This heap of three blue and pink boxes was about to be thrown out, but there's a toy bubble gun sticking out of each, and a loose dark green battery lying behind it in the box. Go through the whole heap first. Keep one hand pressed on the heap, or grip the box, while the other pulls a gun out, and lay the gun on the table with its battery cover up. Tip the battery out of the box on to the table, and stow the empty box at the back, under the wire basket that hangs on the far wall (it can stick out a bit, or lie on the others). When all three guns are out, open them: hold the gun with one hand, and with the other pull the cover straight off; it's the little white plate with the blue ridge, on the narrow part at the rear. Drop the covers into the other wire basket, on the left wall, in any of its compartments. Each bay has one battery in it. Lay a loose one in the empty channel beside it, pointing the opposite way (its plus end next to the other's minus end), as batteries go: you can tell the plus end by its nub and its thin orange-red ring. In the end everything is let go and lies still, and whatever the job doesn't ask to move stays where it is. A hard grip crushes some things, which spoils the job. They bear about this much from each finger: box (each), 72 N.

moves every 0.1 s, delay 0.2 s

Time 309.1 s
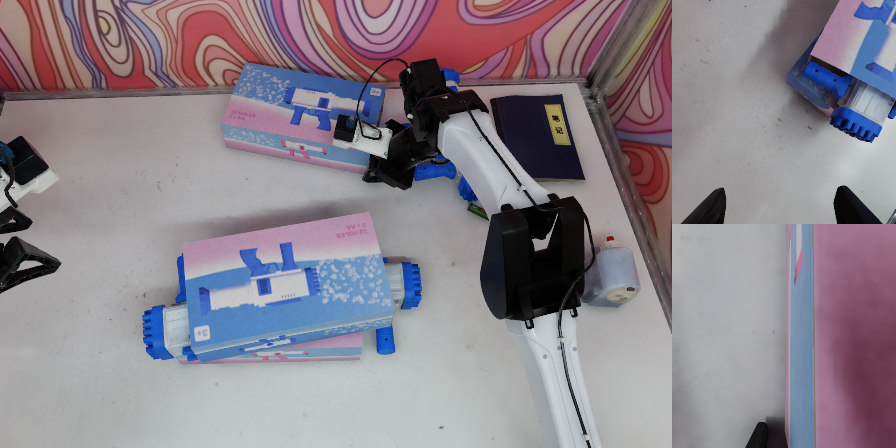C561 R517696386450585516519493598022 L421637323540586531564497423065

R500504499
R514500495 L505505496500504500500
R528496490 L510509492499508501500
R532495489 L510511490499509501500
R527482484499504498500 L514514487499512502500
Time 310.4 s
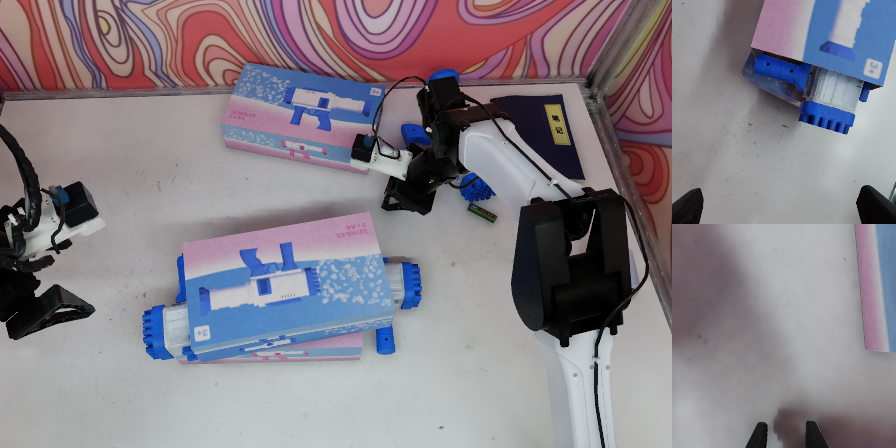C561 R525695371455589507527507596022 L429645317543588518546495411092

R496441504511507503500 L505508491501508503500
R495438496509509503500 L510513487500511504500
R493426491509511503500 L513516483500513505500
R492428497512508504500 L509511487500510504500
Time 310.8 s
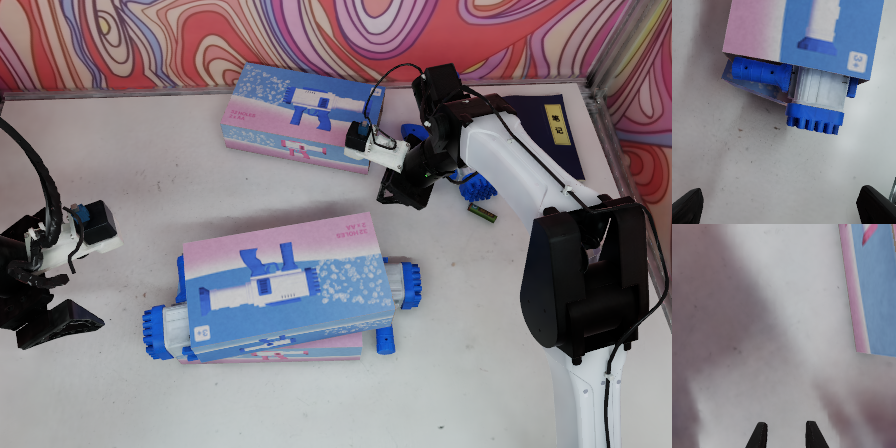C561 R522684367456589510534506594022 L433648314543590512536496407092

R494437503513506505500 L503507491501507503500
R496441499511508504540 L504509493501506503500
R495440493509509503540 L508516491500507503500
R493429489509511504525 L511521489500508503500
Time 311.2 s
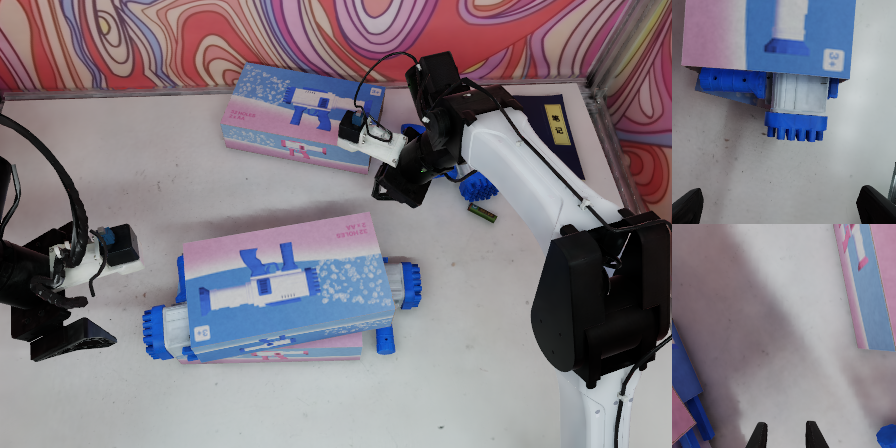C561 R519674363457589514539505592031 L437651311541591508526496404092

R492429492511509505500 L509516492501506503500
R492428490511509505500 L506513496502504503500
R493431487511510505500 L504511499502502502500
R491429483510511505500 L504514498
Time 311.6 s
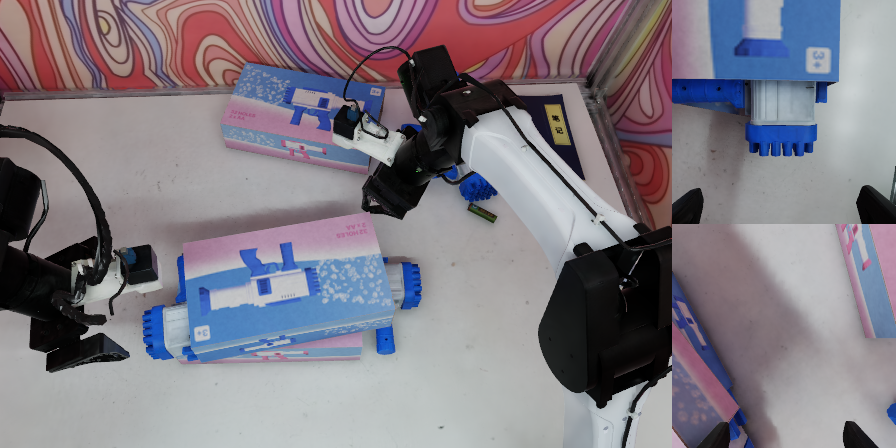C561 R517666358459590515545506589065 L441657308540591504520495402092

R490434486511509506500 L503512497
R490438481511509506500 L502507497
R491445478511510506500 L500503498
R489447471510511505500 L499502497
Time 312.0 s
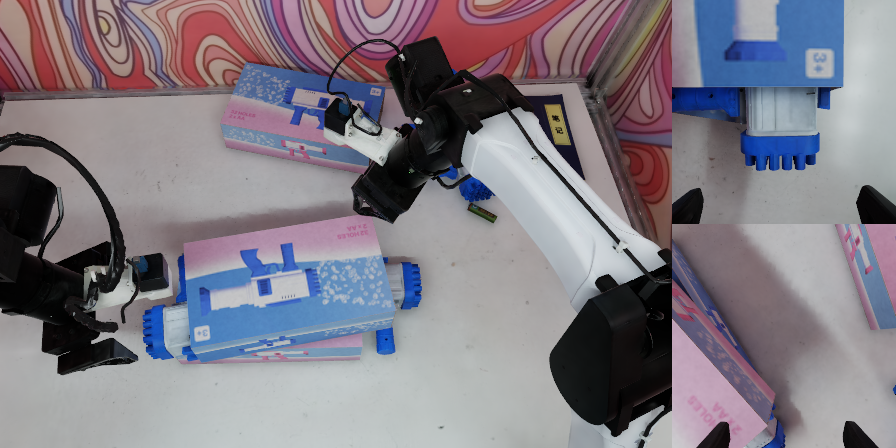C561 R514656351460590517551506586065 L442660308540592504518497402092

R490451479511509506500 L499502496
R489455479511509507500 L499502496
R490462477511510507500 L499502496
R488465472511510507500 L499501497
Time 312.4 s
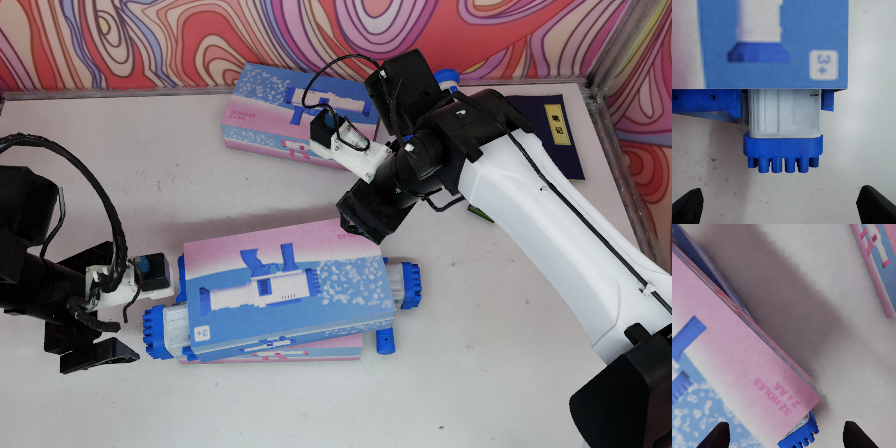C561 R511651341463591519556506583065 L443660309540592505518497402092

R487462482513508508500 L499501498
R485460483514508509500
R485463483514510510500
R485468478513510510500
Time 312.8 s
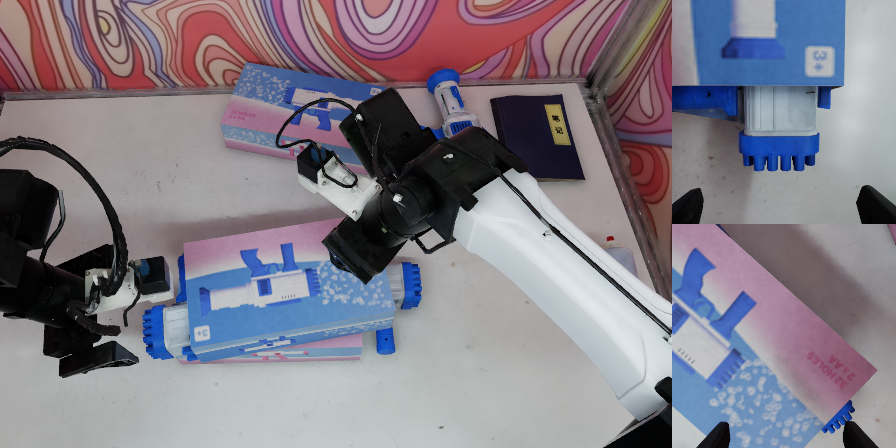C561 R508651329466592518559506580065 L442661308539592505518497402092

R485467484513508510500
R487474499513508511500
R489481510513507512500
R491487514512507511500
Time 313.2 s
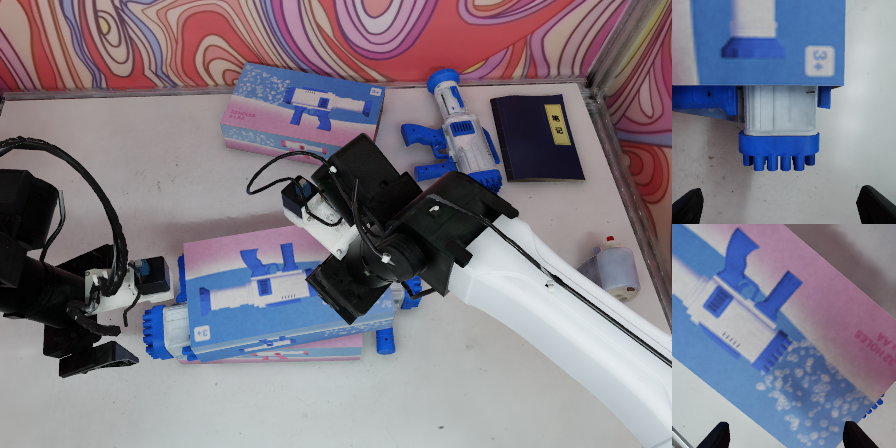C561 R504651317468593520563504578065 L442661308539592505518497402092

R489484514513505512500
R487475515514504513500
R486474516514503513500
R487472517513502513500
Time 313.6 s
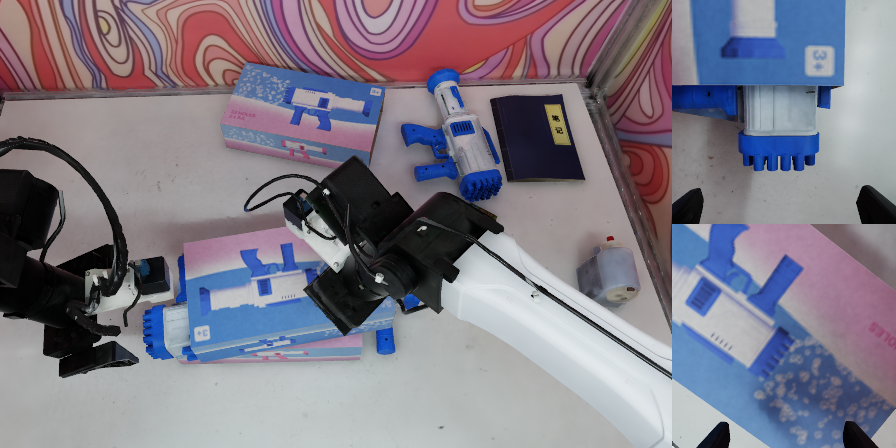C561 R504657317471593522567504575065 L442661308539592505518497402092

R488472517513502512500
R488474517512502512500
R488476517512502511500
R488479517511502511500
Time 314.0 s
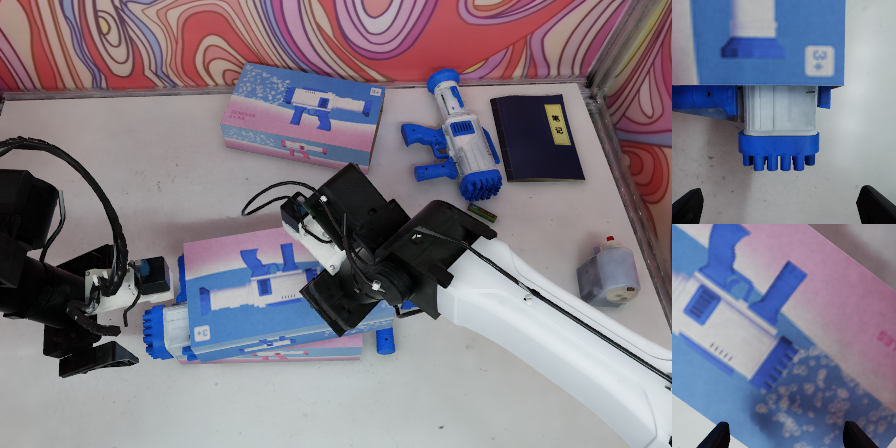C561 R503659317469592523567504574065 L442661308539592505518497402092

R489477516511502510500
R489476515511501510500
R490476515511501510500
R490476514510501510500
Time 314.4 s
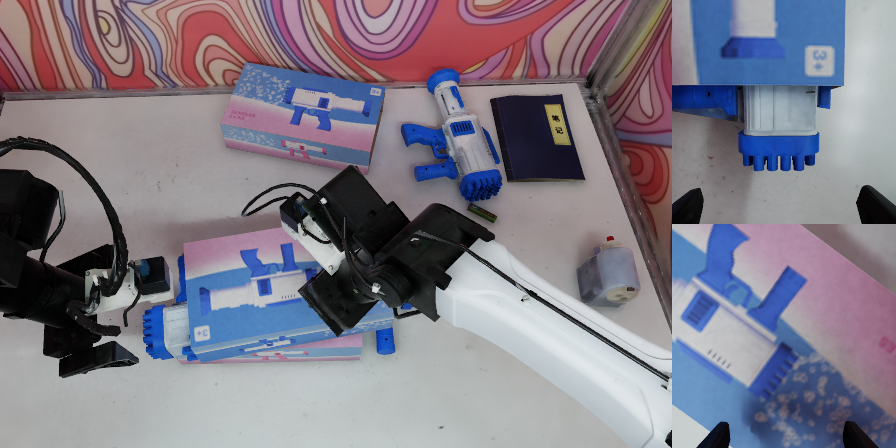C561 R502659318468592524567504574065 L442661308539592505518497402092

R491476514510501509500
R491474514510501509500
R492475513510502509500
R493477511509501508500
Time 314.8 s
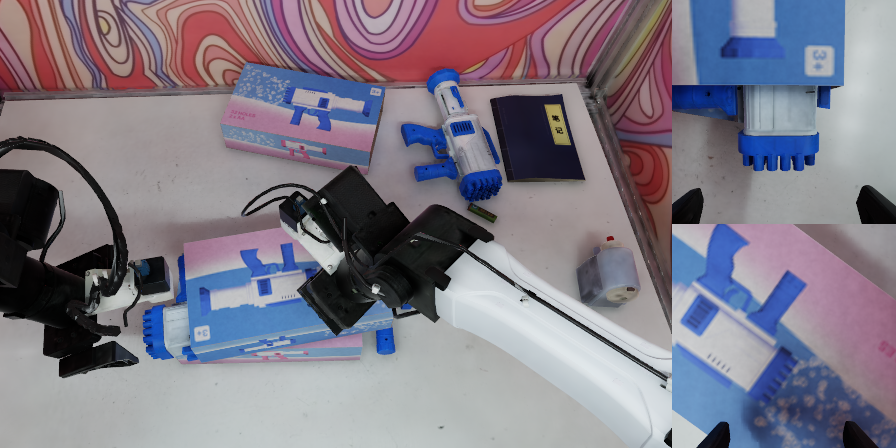C561 R501659319467591525567504574065 L442661308539592505518497402092

R495480508507501507500
R497488505504501504500
R498497502
hold
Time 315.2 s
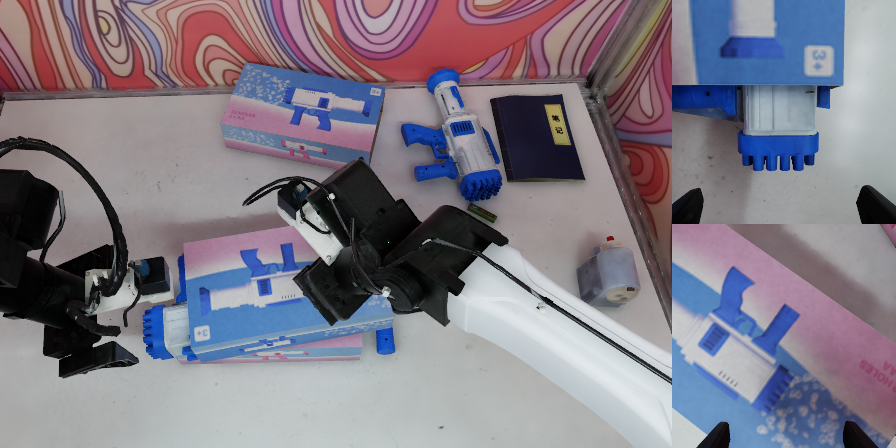C561 R500654321462587531567503574065 L442661308539592505518497402092

R500502500
R500503500
R500502500
R500502499
R500502500
R500502500
R501502500
R500502500
R500502499
R500502499
R500502500
R501502500
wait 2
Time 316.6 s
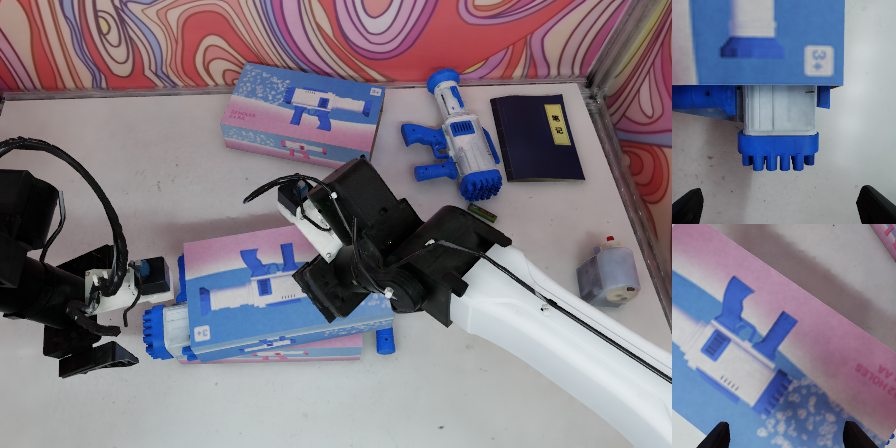C561 R499653321461586533568503574065 L442661308539592505518497402092

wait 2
R495509505 L505508502499501504500
R490519511 L510517504499501508500
R487524514 L513524506499501509500
R485523516 L511528509499499510500
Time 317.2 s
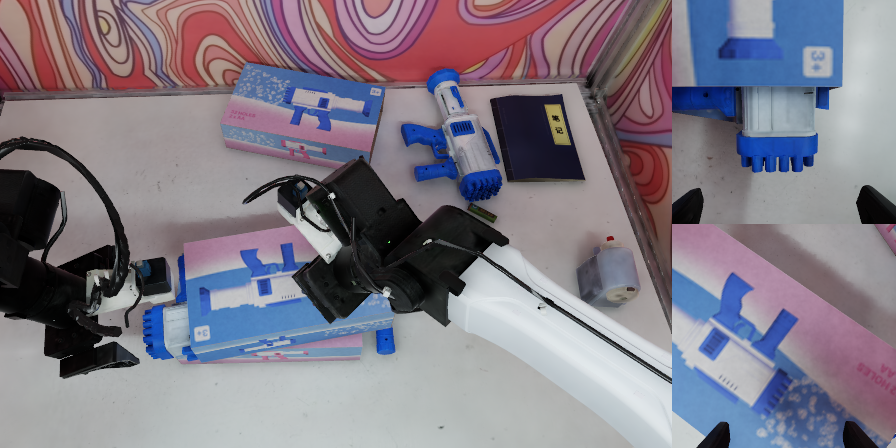C561 R499655322461586532568503574065 L443661307538592504517497402092

R490516511 L507526511500497507500
R493511507502500502500 L506523512502496505500
R497506504502500502500 L504515511502497503500
R497506503 L504513511503498502500
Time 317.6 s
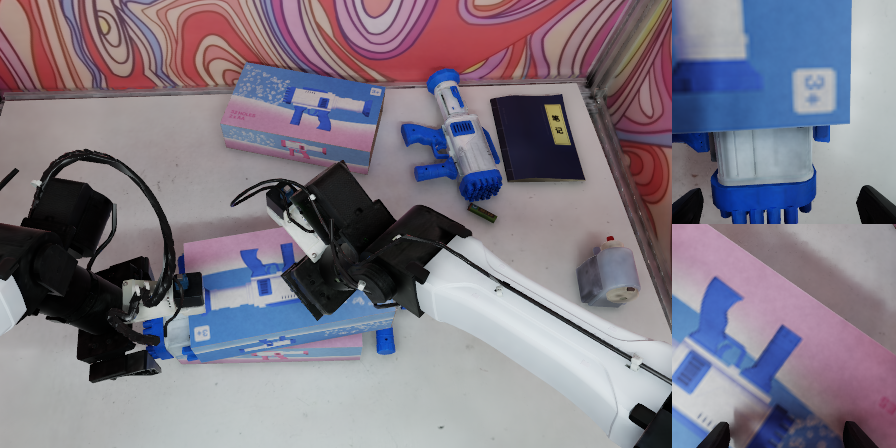C561 R496662325463587531568503574065 L448669307531595499515495401092

R498508502 L504512511503498501500
R499509502 L505513508
R499509501 L503511507
R499512501 L502507508
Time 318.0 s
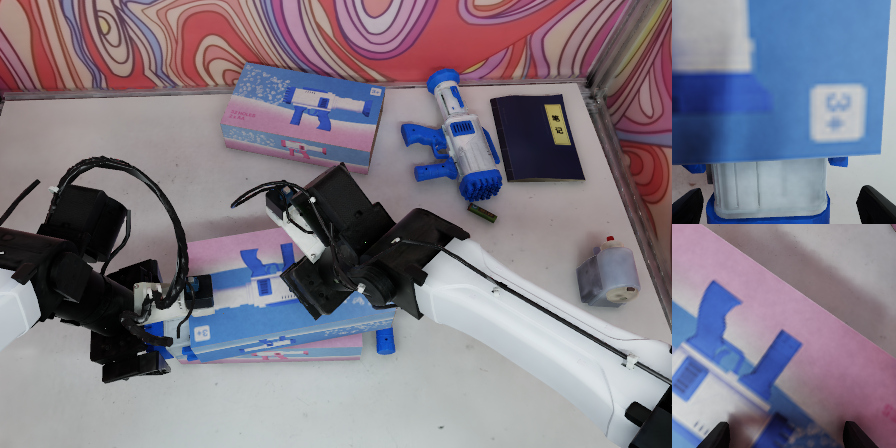C561 R495662325462587532568503574065 L449673308530595501516496401092

R499514501 L500504508
R499517501 L500503507
R499520501 L500503506
R499521501 L500503505
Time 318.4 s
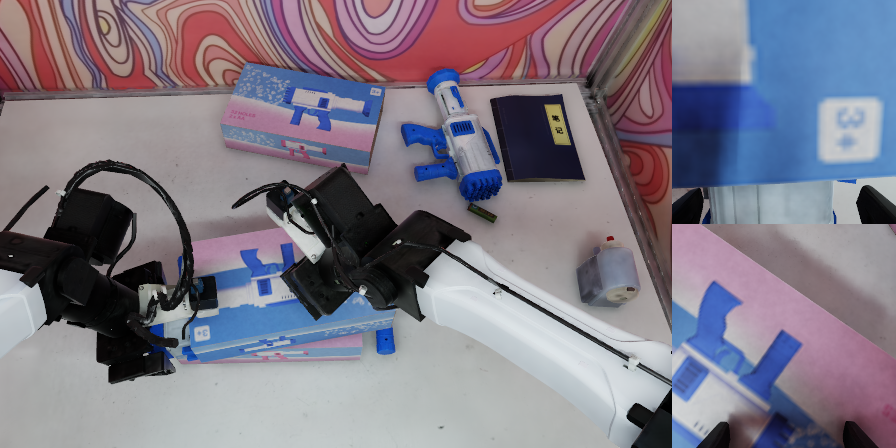C561 R495662325461586533568503574065 L450674308530595502517496402092

R499520501 L500503504
R499520501 L500501503
R499520501 L500500502500500501460
R499520501 L500500501500500501460
